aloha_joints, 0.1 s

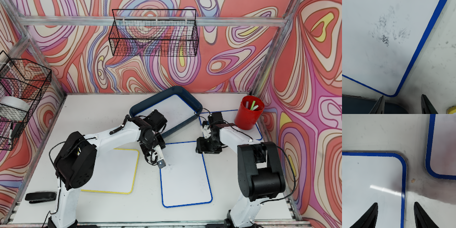R joints 7 100 60 -37 -14 4, 337 -223 38, 19 27 -94, 10 -96 -26, 51. L joints -43 122 94 -48 4 114, 334 -9 44, 13 -21 -97, -39 89 -24, 48. Camera -120 -74 868, 63 0 -77, -1 -100 0
[-0.746, 2.125, 1.638, -0.838, 0.065, 1.988, 0.49, 0.121, 1.739, 1.044, -0.650, -0.252, 0.067, 0.53]

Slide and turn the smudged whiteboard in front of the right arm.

[-0.745, 2.134, 1.646, -0.870, 0.097, 1.989, 0.48, 0.114, 1.724, 1.041, -0.639, -0.238, 0.065, 0.53]
